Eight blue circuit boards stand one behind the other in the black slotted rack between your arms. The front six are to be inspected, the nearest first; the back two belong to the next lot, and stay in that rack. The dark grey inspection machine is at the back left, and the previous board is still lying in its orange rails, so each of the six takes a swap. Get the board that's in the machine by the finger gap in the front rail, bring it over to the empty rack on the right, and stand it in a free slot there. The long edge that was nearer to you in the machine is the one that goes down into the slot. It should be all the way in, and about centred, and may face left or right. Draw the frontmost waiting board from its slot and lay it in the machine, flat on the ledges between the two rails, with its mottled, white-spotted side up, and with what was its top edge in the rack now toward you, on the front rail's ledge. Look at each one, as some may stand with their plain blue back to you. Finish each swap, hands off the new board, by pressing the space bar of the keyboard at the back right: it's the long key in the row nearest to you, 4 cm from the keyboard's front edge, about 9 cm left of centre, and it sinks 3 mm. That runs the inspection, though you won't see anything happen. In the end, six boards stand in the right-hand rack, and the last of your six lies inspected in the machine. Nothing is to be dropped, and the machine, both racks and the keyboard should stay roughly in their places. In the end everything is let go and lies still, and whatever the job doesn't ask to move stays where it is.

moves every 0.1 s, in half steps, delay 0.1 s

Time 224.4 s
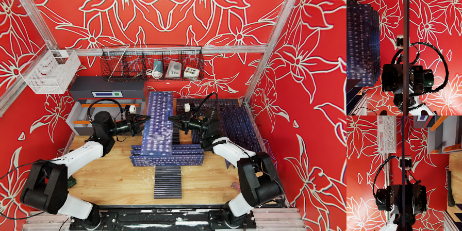C550 R491645371405499530499600500002 L469649370595500531500400502027

R529508487501492496498 L430532486505510515500
R554522493496494487498 L447530477513514524500
R572530500493498479498 L471522469525520529500
R574518499495500473498 L499512463532526530500
R562504493498498470498 L509500464537528530500
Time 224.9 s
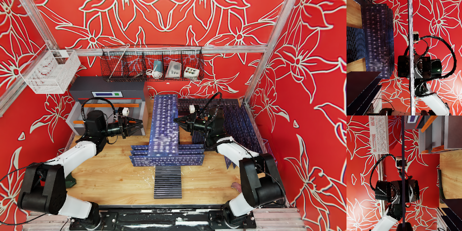C550 R501652373406511531510599495002 L462654368596512525514401493027

R548486488502496472498 L515502462539530532500
R544482484504494470498 L519508457537530533500
R545488479499494469498 L526512453536532535500
R548492479498496468498 L529518453535532536500
R552496478496496466498 L527526460533530538500
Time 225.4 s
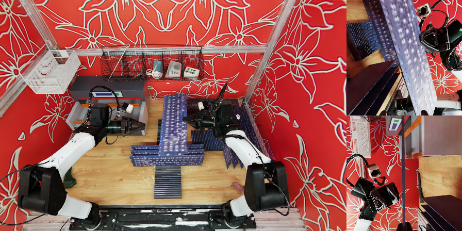C550 R510649374409528532528596498002 L467653362596526512529411465027

R553500479495498462498 L525530463530528538500
R559502479493496458498 L523532464529528539500
R562508482491496455498 L522528466529530539500
R569516483486496451498 L521524467532532539500
R573518482485496449498 L518524467531532540500
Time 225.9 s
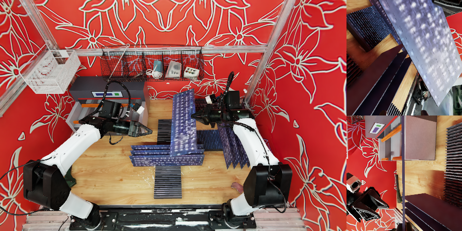C550 R520647376421550534553584501002 L474656356589545502537428442027

R577514480483496448498 L516526466529532539500
R577510477485496447498 L515524467528532540500
R576510479483496448498 L512524470528532540500
R576510479483496448498 L511524471528532540500
R576512484483496448498 L508524472528532540500
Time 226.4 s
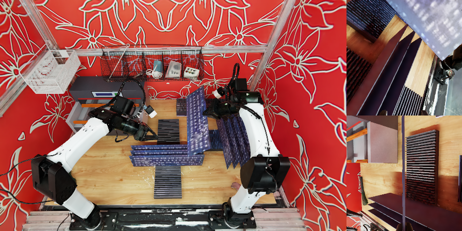C550 R532646379439572534577564501002 L480659352578562496537448423027

R579516487483496448498 L505524472525532541500
R576520493486498448498 L504524476525532541500
R575526497489500448498 L502524477525534541500
R569534503492502448498 L501526476525534543500
R567540511495502448498 L498526476525534543500
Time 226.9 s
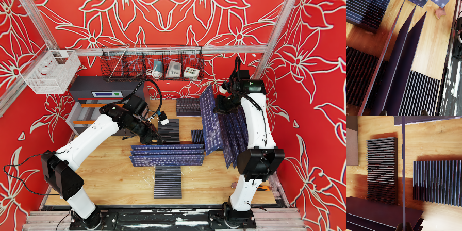C550 R546650383469589534595532501002 L486662347560580494527473407027

R557552519499506446498 L497526477525534543500
R547560529502506446498 L493526482525532543500
R526576525502504455498 L494526489525530541500
R514572517503502462498 L494526492522528538500
R512554511505502472498 L493522496518524531500
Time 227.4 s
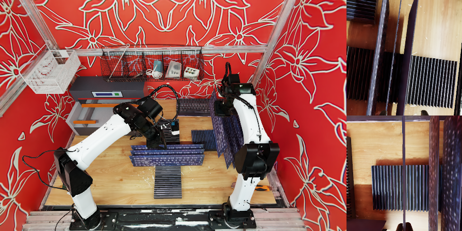C550 R551667387494595531600506500002 L489666345543590499512493401027

R513532501508500483498 L496528496513518524500
R514514497508502491498 L497532494509514517500
R514510488506502494498 L501534493504512513500
R511504488 L500532494502510510500
R511502486 L494530494499506507500
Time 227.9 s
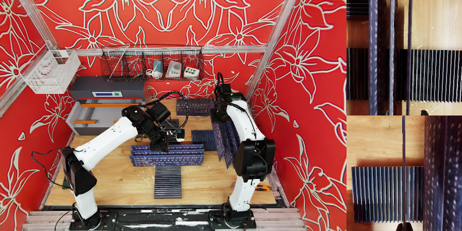C550 R552677387500595532600499501002 L491670344536593502504501400027

R511500486501502499498 L491530495497504509500
R511498483 L489532492496502507500
R511496483 L489524492497502506500
R512498481499502499498 L489522492496502507500
R512498481 L489516492497502506500
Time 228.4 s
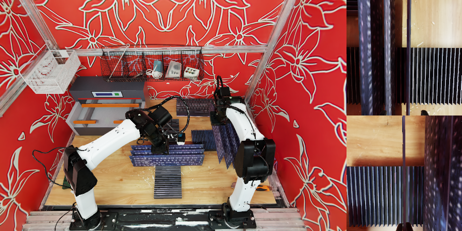C550 R552681387501595532600499502002 L491676344534594501503499400027

R512496481 L489512492
R512494481 L487512490497502506500
R511488483 L489504492
R511482486 L491496492
R511482486 L491496492
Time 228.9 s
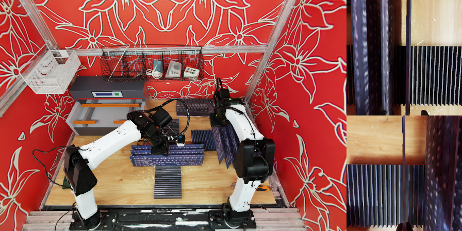C550 R552682387501595531600499502002 L490678344533594500504499400027

R511482483 L490496490
R511482483 L489496492
R511486483 L489496492
R508494486 L490496493
R504504487493502499498 L493496493
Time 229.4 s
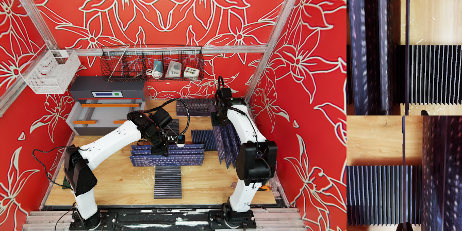C550 R553679386501594533600498501002 L490678343532595499503498400027

R500508492494500500498 L496494496
R499506496 L499494499
R499504501 L500492500
R499504501 L501492501
R499504501 L501492501
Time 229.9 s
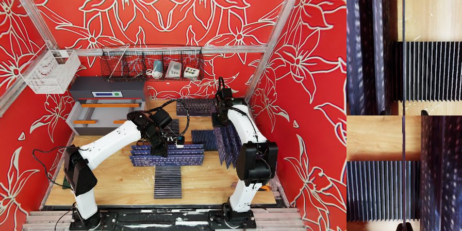C550 R554679384502595531600498501002 L489678342530595498503498400027

L501492501
R499504501 L503494503
L503496503
hold
hold
